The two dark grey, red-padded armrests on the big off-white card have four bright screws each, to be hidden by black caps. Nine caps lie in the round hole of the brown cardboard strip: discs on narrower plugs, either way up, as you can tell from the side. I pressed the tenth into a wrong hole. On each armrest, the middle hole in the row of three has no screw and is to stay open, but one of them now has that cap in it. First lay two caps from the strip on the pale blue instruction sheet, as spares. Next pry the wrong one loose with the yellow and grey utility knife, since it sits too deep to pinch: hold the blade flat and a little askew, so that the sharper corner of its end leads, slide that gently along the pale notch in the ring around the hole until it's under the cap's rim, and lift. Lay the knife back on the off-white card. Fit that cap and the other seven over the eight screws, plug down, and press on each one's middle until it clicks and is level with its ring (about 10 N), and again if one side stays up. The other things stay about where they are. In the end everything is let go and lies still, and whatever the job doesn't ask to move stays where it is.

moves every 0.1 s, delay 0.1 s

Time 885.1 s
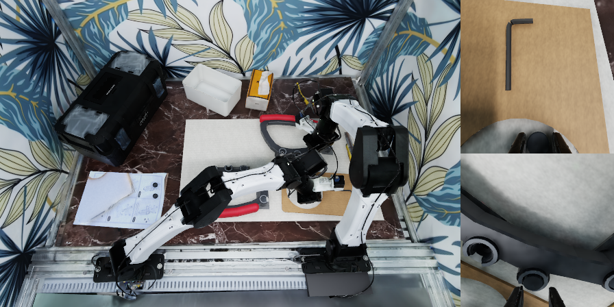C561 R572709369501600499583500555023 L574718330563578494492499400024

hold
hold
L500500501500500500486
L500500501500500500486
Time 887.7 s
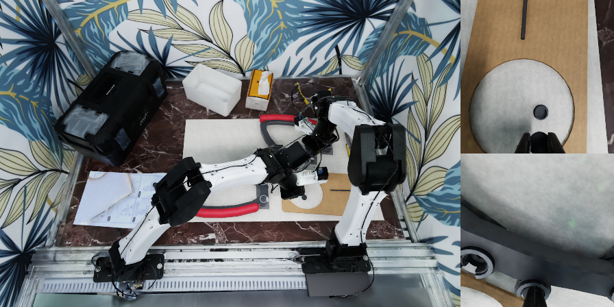C561 R572712369501600498583501555000 L555709331558581498503495400016

R499520483492500500500 L434474529504479494500
R499501498500500501500 L434472531505478493500
R499494499 L434470532506478492500
R499488500501500501500 L434470531507478492500
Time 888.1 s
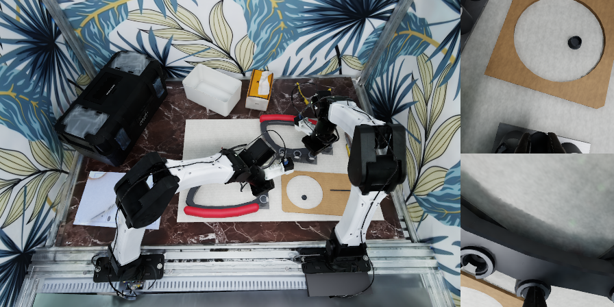C561 R572712369501600498583501555000 L530709337555583510525495403016

R499482500 L433472531507479493500
R499479500 L432475530506479494500
R504478505501501501500 L438480527506481494500
R509479510501503501500 L442485523505482495500
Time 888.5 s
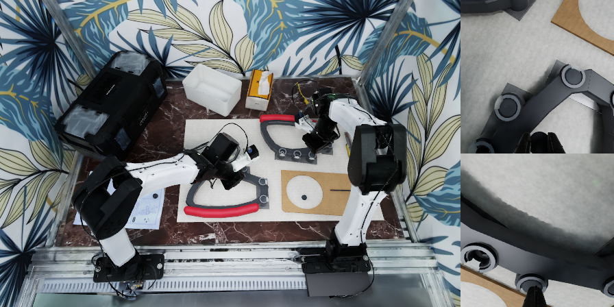C561 R572710370501600498583500555000 L506706345553581525546497411016

R520484523501506501500 L450492519505487496500
R530493531499508501500 L455496518505490496500
R536503533496510501500 L469495514505494496500
R535508530495509501500 L482492509505498496500
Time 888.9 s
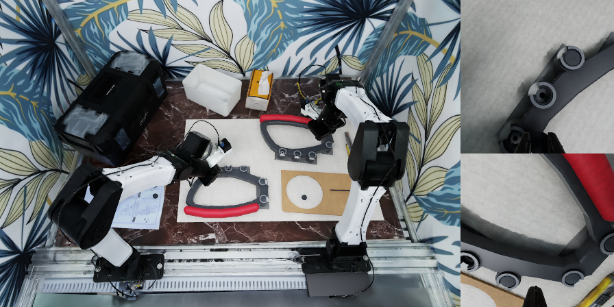C561 R577703381501600503586498550000 L488708351547581534561497421016

R529506525495508501500 L497486505506502495500
R525503522495507501500 L502483503506503495500
R520503515495506501500 L503483501505503496500
R516506507495506501500 L503483501505502496500
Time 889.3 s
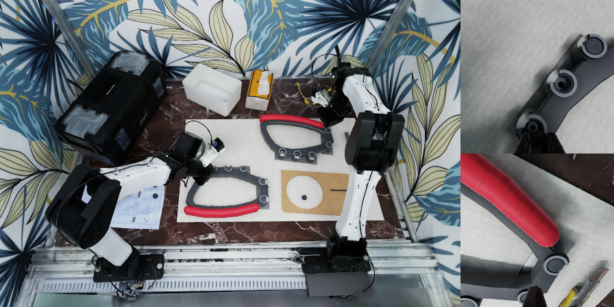C561 R586704393501600503590497543000 L484710352547581535563497422016

R512512500494505502500 L503484501505502496500
R510517498495503502500 L502484501505502496500
R508519498496502501500 L502487501504502497500
R506520497497502501500 L501492501502501498500
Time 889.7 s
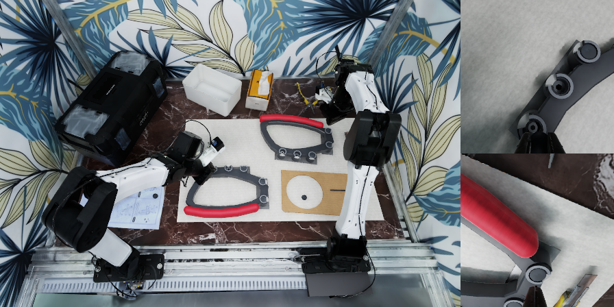C561 R590706396501600501592499540000 L485707352549579537562499421016

R504516498
R504514497
R503512497
R503512497
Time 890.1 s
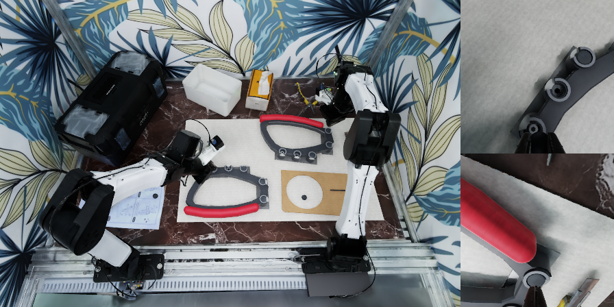C561 R590708396501600500592499539000 L485705352551577538561499421016

R503511497
R503511496
R503510496
R503507497
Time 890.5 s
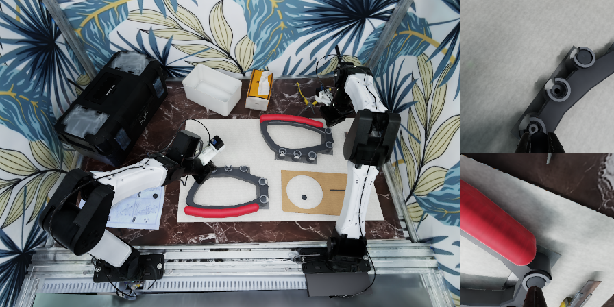C561 R590709396501600500592499539000 L485705352551577538561499421016

R501503500
hold
hold
hold
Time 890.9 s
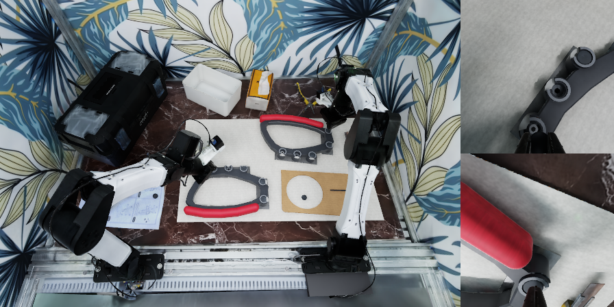C561 R591711395501600498592500538000 L485705352551577538561499421016

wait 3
R499498500 L500503503
R500496500 L501505506
R500496500 L501507506
R500496500 L502508505
R499498498 L503507505
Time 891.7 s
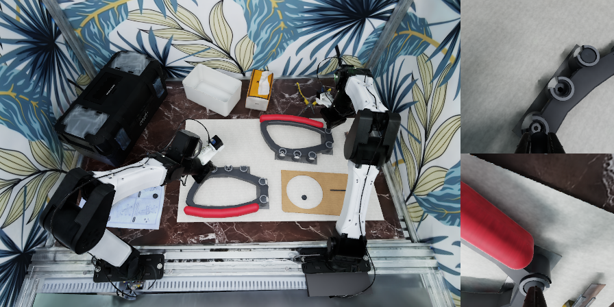C561 R591711395500600498592500538000 L484706353550578538562498421016

R499500496 L503506504
R499503496 L503507504
R499502497 L503507503
R500501499501500500500 L503508502
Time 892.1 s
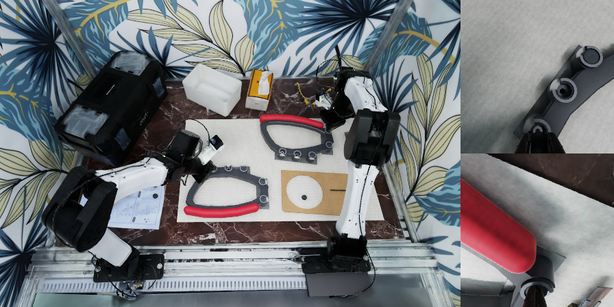C561 R591712394500600497592501538000 L484707354550578538562499421016

R499504498500499500500 L502508501
R498524489494499501500 L502508501
R496544479487500502500 L502508501
R495563467481500503500 L502507501
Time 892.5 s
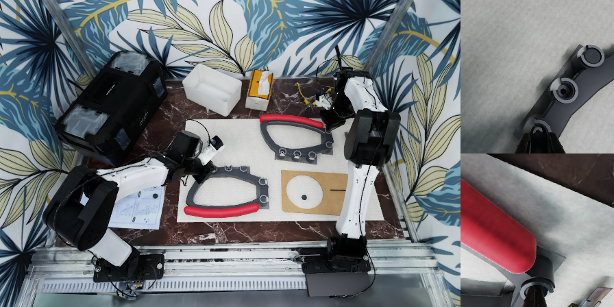C561 R591712394500600497592501538000 L485708354550578538562499421016

R492583454474500504500 L502507501
R493581455474500504500 L502508501
R493579457475500504500 L502508501
R496536479489499502500 L502508501
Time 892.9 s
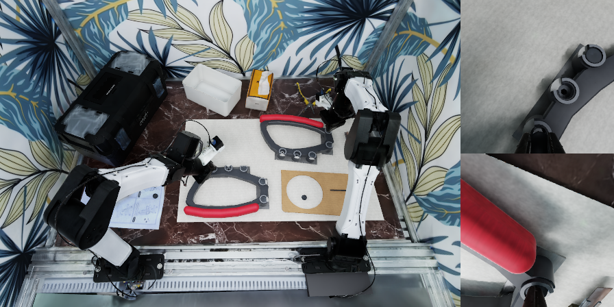C561 R591712394500600498592501538000 L485709354550578538562499421016

R500496501502499500500 L502506501
R500493501 L502505501
R500488500500500500500 L501506501
R500483500 L501505501
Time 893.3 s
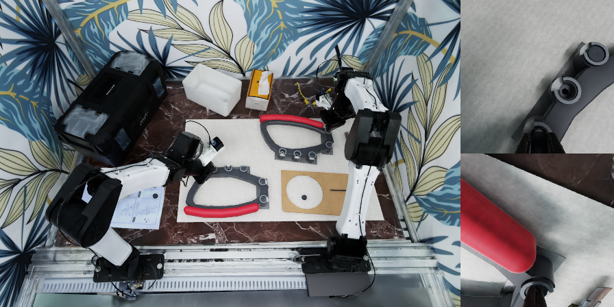C561 R591712394500600498592500538000 L485710354550578538562499421016

R500478499 L501504501
R497478492499498499514 L501504500
R494479485497497499506 L502503500
R486483468494494497506 L501503500
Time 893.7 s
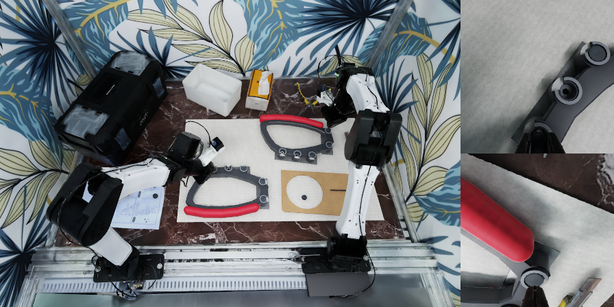C561 R591708395500600499592500538005 L485710354550578538562499421016

R481482454492491495500 L501502500
R472480438491486492512
R468476434493482490510
R468478430493481489513
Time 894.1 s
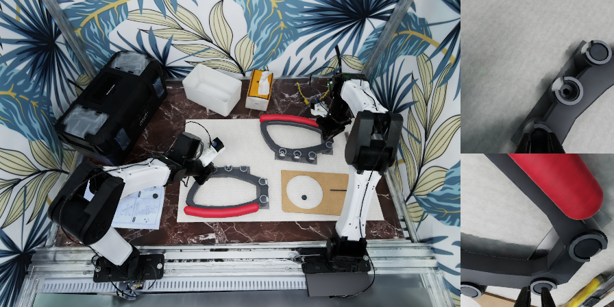C561 R584708379503599486590503544013 L485711354550578538561499421016

R470481431493480489508
R473485434492481488500
R474488434491481488500
R477498437492484489500
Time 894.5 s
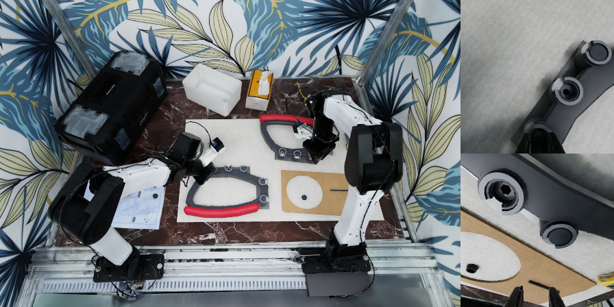C561 R572705355515596477579502562023 L485711354550578538561499421016

R480506437492487490500
R486514448495492492500
R489519462498495494500
R494515479502497496500
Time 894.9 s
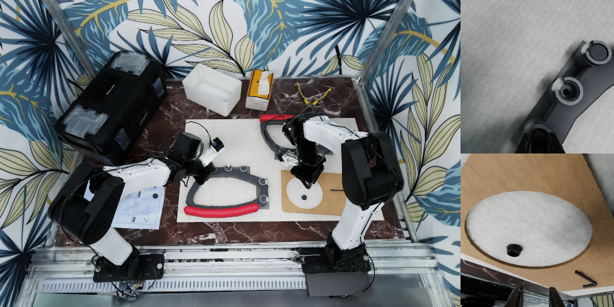C561 R564710335527591469569505572023 L485711354550578538561499421016

R496510489504498497500
R498502497505499498500
R500497499504499499500
R502495500503499499500
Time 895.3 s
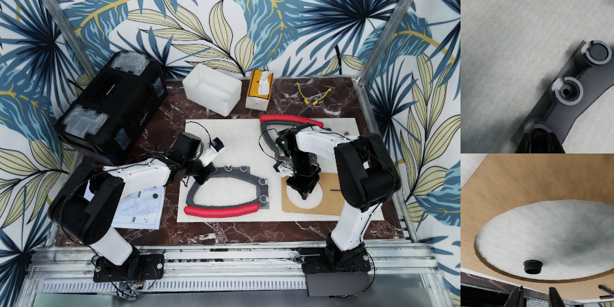C561 R562715331529591469568503573023 L485711354550578538561499421016

R503494498
R503493497
R503493497
R503494497
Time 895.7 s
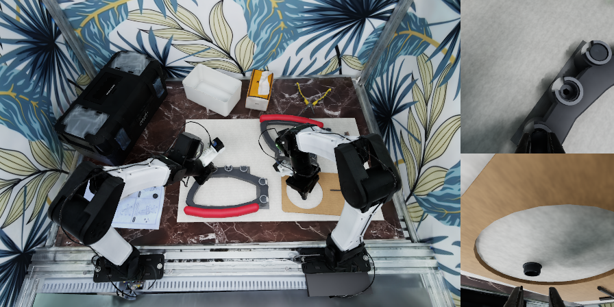C561 R562715331529591470568502573023 L485711354550578538561499421016

R503496497
R503498497
R502499497
R501499498
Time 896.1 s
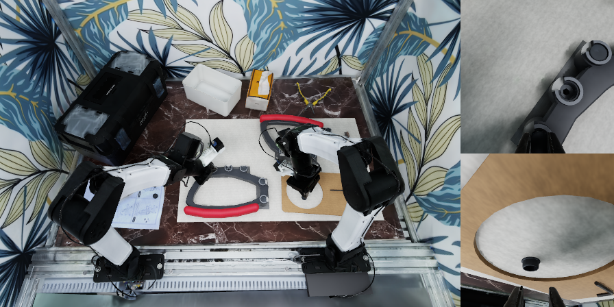C561 R563714331530591472567501574023 L485711354550578538561499421016

R501499498
hold
hold
hold
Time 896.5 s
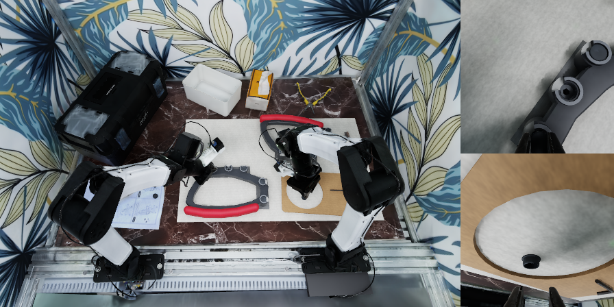C561 R563713331530591472567501574023 L485711354550578538561499421016

hold
hold
R498504501 L500500500500500500514
R496508501 L500500500500500500508
R495512501 L500496500
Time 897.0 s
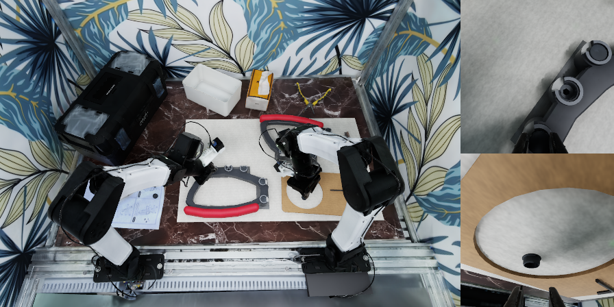C561 R563713330530591471567501574023 L485711354550578538561499421023

R495516501 L500491500
R496519501 L500489500498500502500
R496519502 L500487501497500505500
R496515503 L501486503493500511500
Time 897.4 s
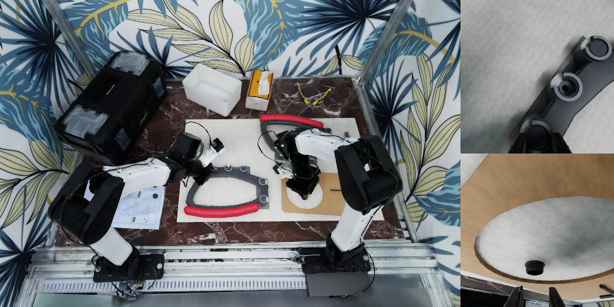C561 R563716330531591471567501574023 L485711353549579536561498421024

R496512504 L499490502489500517500
R496510503 L496498499484500523500
R497509502 L490507492480499528500
R497509502 L485510488479499530500
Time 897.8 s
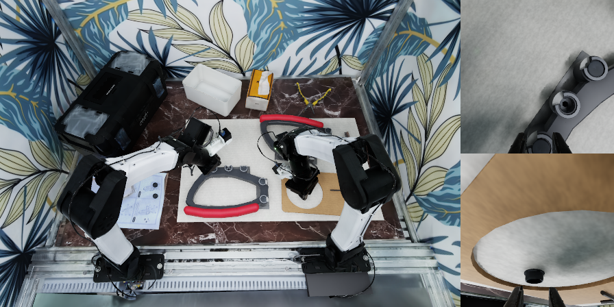C561 R562717330531591472567500574023 L488706358541587529561498421024

R497508501 L482509485479499530500
R498507501 L481506485480499528500
R498504501 L480504485481498527500
R499502501 L481503485484498523500
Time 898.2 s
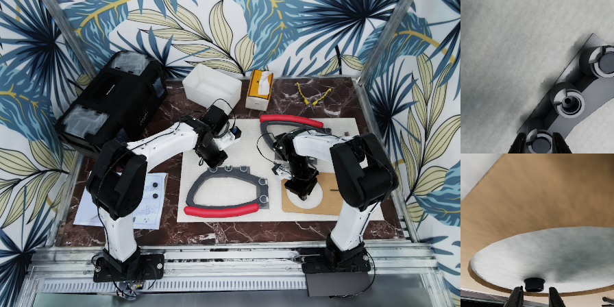C561 R562719330531591472567500574023 L489707358520597512560497420024

L481501485487498520500
L482503485490498515500
L484504489494498511500
L487503491496498508500
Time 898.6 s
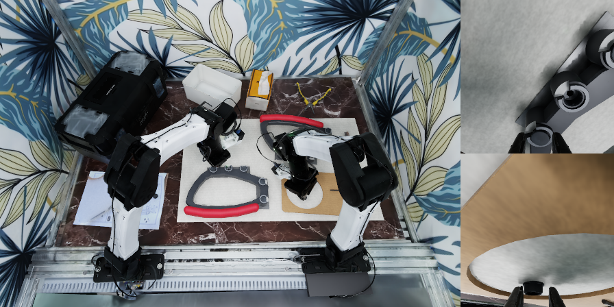C561 R562719331531591472567500574023 L487709356507600501561497421024

L490501494498499507500
L491500495498499506500
L492500495498499506500
L493500495498499505500
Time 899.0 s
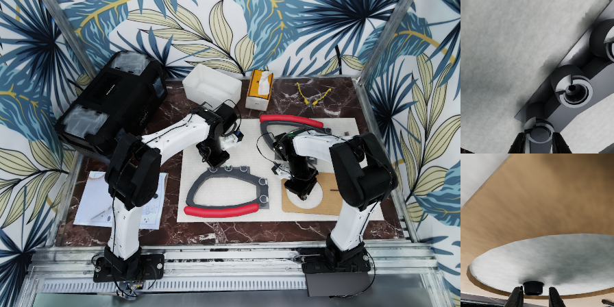C561 R562719331531591472567500574023 L486709355505600500561497421024

L493500496498499505500
L495499497499499504500
L496499499
L498499499
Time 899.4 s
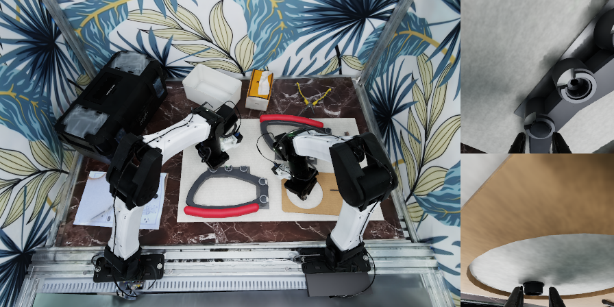C561 R562719331531591472567500574023 L485709354501600498561498421024

hold
hold
hold
hold
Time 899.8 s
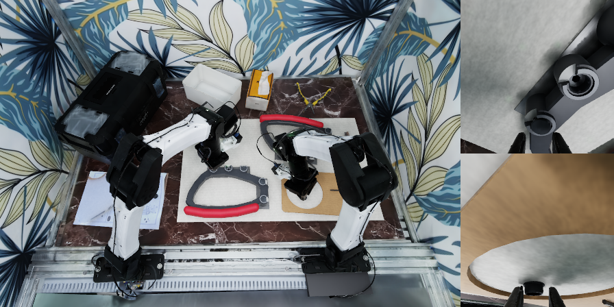C561 R562719331531591472567500574023 L484709354500600498562499421024

R500500500500500500484 L501500501500500499476
R500500500500500500484 L501500501500500499476
R500500500500500500492 L501500501500500499492
hold
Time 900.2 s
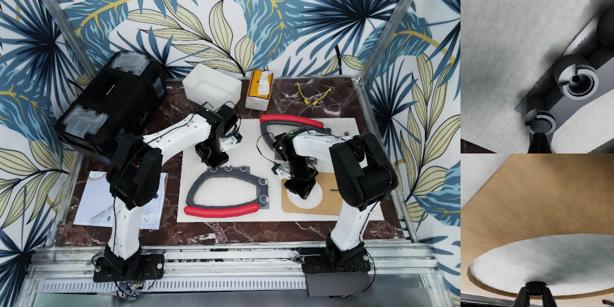C561 R562719331531591472567500574013 L484709354500600498562499421000

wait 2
R500500500500500500504 L501502501
L502504500
L502506500
L502508500
R500494500 L500511499
R500488500 L499513497498500501500
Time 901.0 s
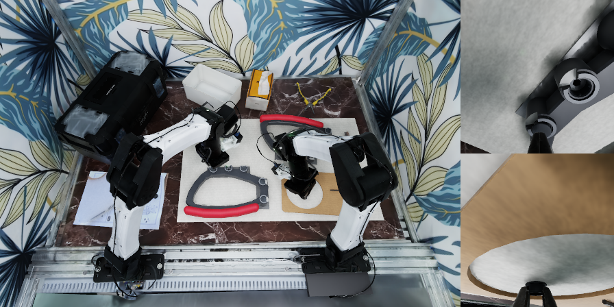C561 R562719331531591472567500574013 L485710355500600499562499421000

R500486501503500504500 L493525490494500504500
R499485504507499509500 L488536483491500507500
R497486509515498517500 L483545476488500510500
R496490513520496524500 L477554470484500513500
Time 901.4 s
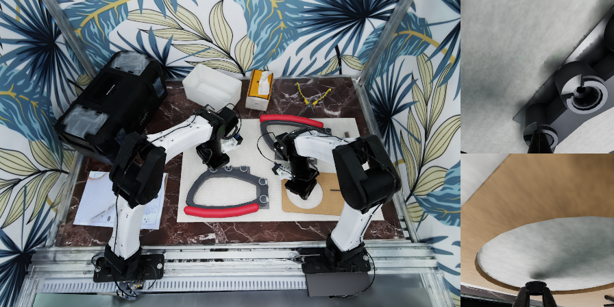C561 R562717329528592473567502574013 L485712355500600498562498421000

R494494518524495529500 L478553470485500512500
R491496524527494532500 L478552471485500512500
R488496527529492533500 L490525486493500505500
R486495529530491534500 L501498499501500499500
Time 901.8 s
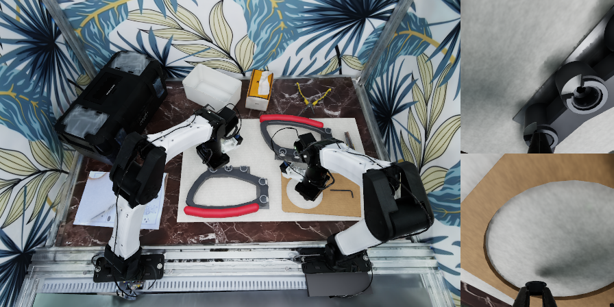C561 R563716329503599489567506574013 L485712355499600497562498421000

R485493531532491534500 L501492499
R484491533533491534500 L500487499501500499500
R484488533534490533500 L500482499
R485484534536490533500 L500477499
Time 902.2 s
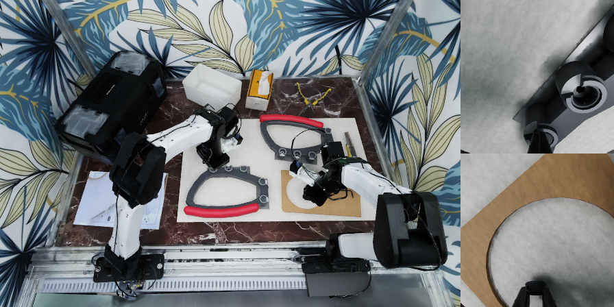C561 R562718331472595509563512576013 L485712355500600498562498421000

R485483533537490533500 L495472498501500499514
R487483533538490532500 L490467497502500499508
R488482531537490529500 L475471497504500496536
R490481529535491527500 L463474499506501493529
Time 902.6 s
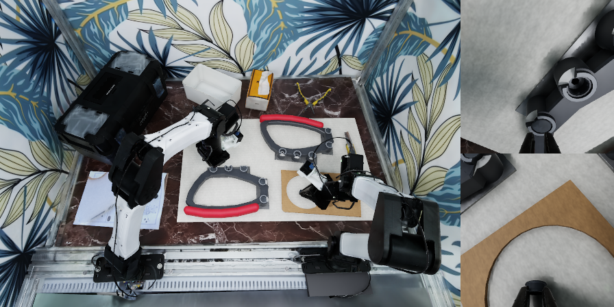C561 R559718335442577528558515580013 L484707355500600498562499421016

R493482525531492520500 L448480502508500490540
R496483522527494514500 L445486506509501488538
R498487519522495508500 L448490507510503487540
R500492516517496504500 L453490508512505486524
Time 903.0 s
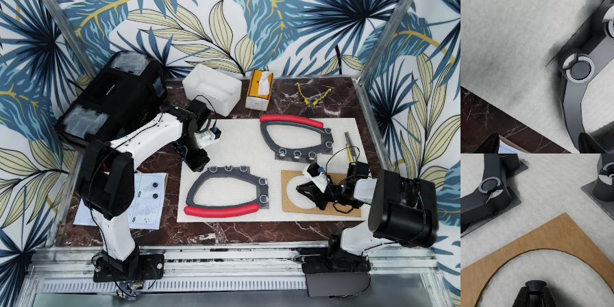C561 R557718338427557538553512584013 L466703354506600502565498424075

R501496513514498502500 L460490508512506486510
R502498511512499501500 L466489508512506487500
R503497510510499500500 L478490507510507489500
R504496510508500499500 L488492504508507492500
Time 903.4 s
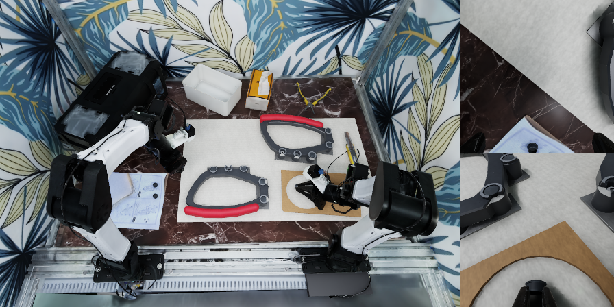C561 R556719339424551540550508586013 L450702355515598510566498425092

R504496509507500498500 L498493501506506494500
R505496509507500498500 L503494499504505495500
R504497508506500498500 L504494499504504496500
R504497507506500498500 L503494499503503496500
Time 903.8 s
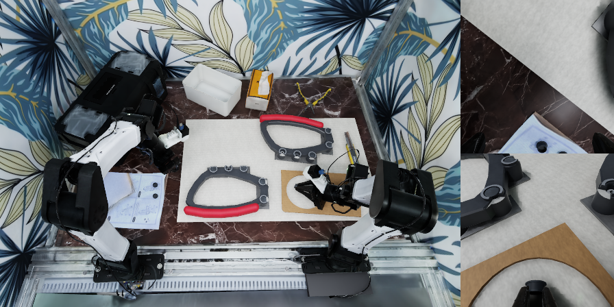C561 R556719340423550540550507586013 L448702356519597512563498422092

R504497507505500498500 L502494499503502497500
R503497505504500499500 L502494498503502497500
R502498503 L501495499503501497500
R501498502 L501496499
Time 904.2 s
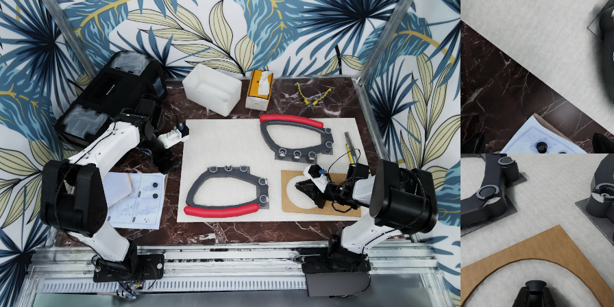C561 R557718341424550542550503586013 L448701356521597513562498421092

R500498501
hold
hold
hold
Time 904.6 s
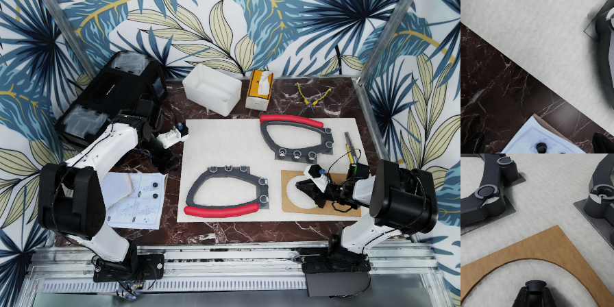C561 R557718341424549543550502587013 L448700356522596515561498421092

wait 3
R500498501
R500498501
R500499502 L506501500499500502489
R500501502 L511502499498500503489
R500501501500500500514 L526504498496499506460
R500501500500500500512 L539506499494499508466
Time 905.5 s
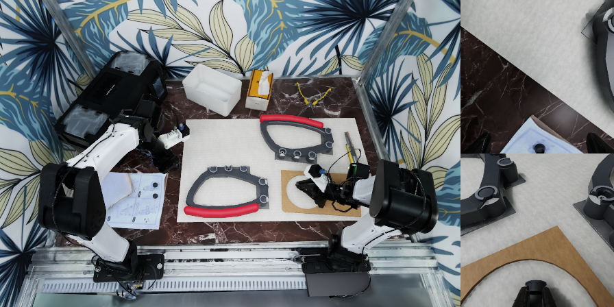C561 R557718342424549543550502587014 L450700355522596515561498420073

R500502500499500500507 L548509500493497511460
L548512499491495513462
R500496500 L546513496490493515463
R500489499 L545513496490493516482
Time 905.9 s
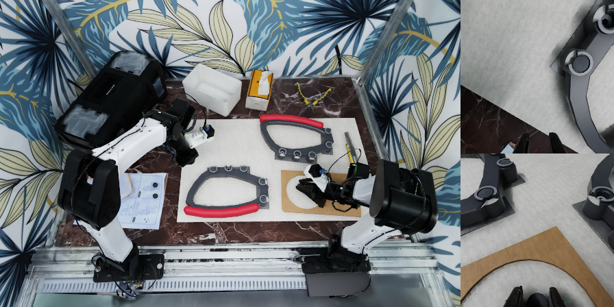C561 R557718342424549543550501587024 L468701355516598509557498418010

R500483499499500499500 L534512495491493515500
R499478498498500497500 L523512494492493514500
R499486497491500488500 L510515494493494512500
R499497495484501480500 L504519496495494510500
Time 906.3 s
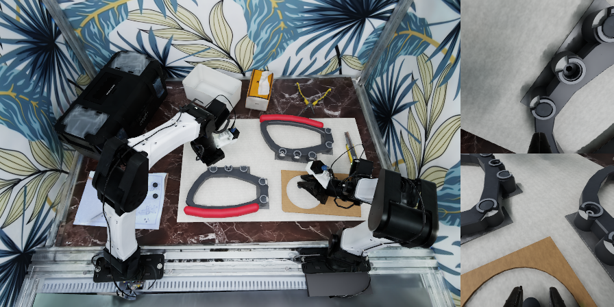C561 R558712344425549544550498587024 L484703355508600502558497419000

R499506493477502472500 L499522497496496508500
R503513490473504467500 L496522498498497507500
R508515489471506463500 L496517499499498506500
R512515489472508461500 L497514499499499505500
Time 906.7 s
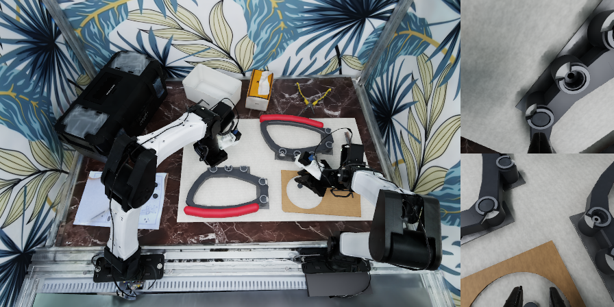C561 R554709345438571534545497589024 L484707355505600499562497421000

R515514488472508459500 L497512499499499505500
R518515487472509458500 L497512499499499505500
R520514486473509457500 L497512499499499505500
R522511486475508457500 L497512499499499505500
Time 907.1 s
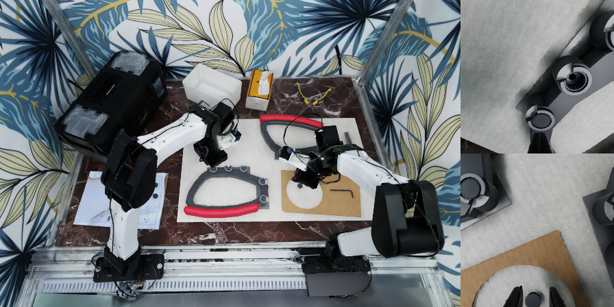C561 R553711345467593516545501589024 L484707355504600500562497422000

R522507486478507459500 L497510499499499504500
R522504486480506461500 L498507499499500503500
R522501486484505469500 L498502500
R521499487488504475500
